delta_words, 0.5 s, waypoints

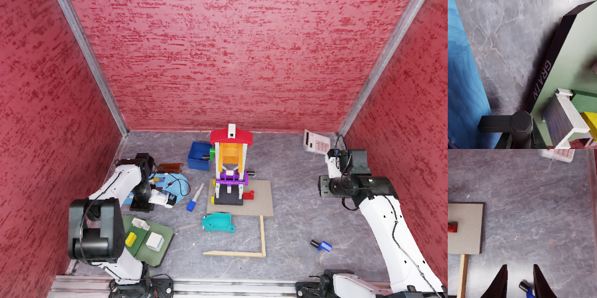R 349 671 404, 1 85 53, 100 0 -1, 27. L -288 811 387, -9 99 -7, -2 -7 -100, 18. Camera 898, 0 76 65, 100 -1 0

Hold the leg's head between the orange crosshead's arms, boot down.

R right 0 open 1 L left 2 up 18 away 14 tipaway 5 tipleft 1 close 18
